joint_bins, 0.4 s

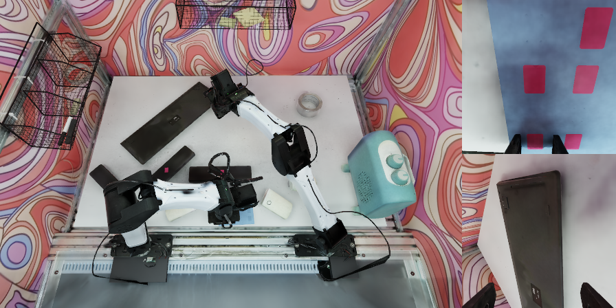R joints 35 147 134 -34 -4 86, 532 84 96, 52 45 -73, -56 -47 -69, 70. L joints -72 101 57 -46 0 -75, 89 30 15, 0 0 -100, 7 -100 0, 24. Camera -142 -2 945, 46 1 -89, 0 -100 -1

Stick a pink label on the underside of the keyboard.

128 128 128 128 128 128 193 129 128 130 125 129 129 41
